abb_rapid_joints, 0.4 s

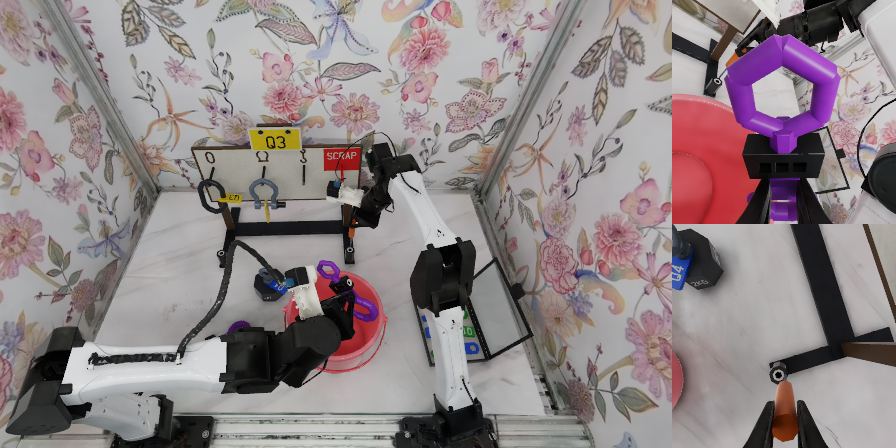R joints 16 133 137 -77 -23 -57, 467 -105 175, 14 44 -89, 97 -25 3, 16. L joints -80 83 63 -8 -45 -69, 190 -78 274, 81 -49 -32, -14 -69 71, 20. Camera -130 -55 880, 64 0 -77, 0 -100 1
T_ROB_R: MoveAbsJ [15.7,133.2,136.6,-77.3,-22.9,-57.0], vmax, fine, tool0;
T_ROB_R: g_MoveTo 16.5;
T_ROB_L: MoveAbsJ [-79.9,83.3,63.4,-7.6,-44.8,-69.0], vmax, fine, tool0;
T_ROB_L: g_MoveTo 19.9;

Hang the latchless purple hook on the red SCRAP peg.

T_ROB_R: MoveAbsJ [15.6,134.6,137.7,-79.6,-23.8,-57.9], vmax, fine, tool0;
T_ROB_R: g_MoveTo 0.0;
T_ROB_L: g_MoveTo 0.0;
